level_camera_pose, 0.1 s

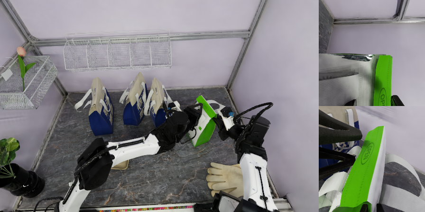R 238 598 425, -48 27 83, 81 -22 54, 8. L 168 574 462, 64 6 77, 6 -100 3, 39. Camera 824, -1 77 64, 100 2 0
R560649356452527583581478554008 L542644366564506577506400503039

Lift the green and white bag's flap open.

R558649355448527581579481558007 L546640364566506575506400503040
